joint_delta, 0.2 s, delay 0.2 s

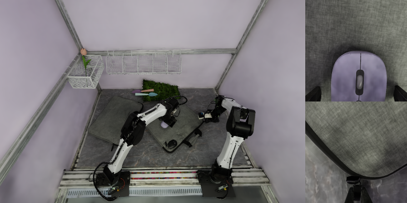R joints -13 121 88 -61 -14 -108, 375 -364 21, -1 25 -97, 100 3 0, 8. L joints -49 131 113 -59 -2 -3, 357 -46 56, 16 -14 -98, -66 -75 0, 87. Camera -119 72 875, 64 -1 -77, -2 -100 0

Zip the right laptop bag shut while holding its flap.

R492366294610458715492 L500520483488500499501
